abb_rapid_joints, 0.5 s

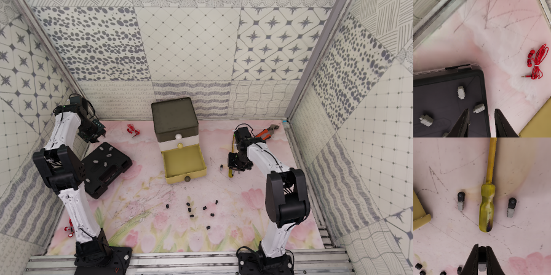R joints 14 105 78 -51 -7 16, 368 -196 85, 16 17 -97, -3 -98 -18, 11. L joints 18 128 122 -70 2 -36, 473 448 133, 25 2 -97, 78 -60 19, 31. Camera -91 -79 908, 61 2 -79, 4 -100 1
T_ROB_R: MoveAbsJ [13.5,105.4,78.0,-50.7,-6.8,16.1], vmax, fine, tool0;
T_ROB_R: g_MoveTo 10.8;
T_ROB_L: MoveAbsJ [17.7,127.8,122.4,-69.6,2.5,-36.1], vmax, fine, tool0;
T_ROB_L: g_MoveTo 31.4;

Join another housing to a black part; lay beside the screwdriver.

T_ROB_R: MoveAbsJ [12.1,116.6,80.4,-53.6,0.4,17.3], vmax, fine, tool0;
T_ROB_R: g_MoveTo 0.0;
T_ROB_L: MoveAbsJ [17.9,137.7,134.0,-82.4,-3.3,-40.3], vmax, fine, tool0;
T_ROB_L: g_MoveTo 31.7;
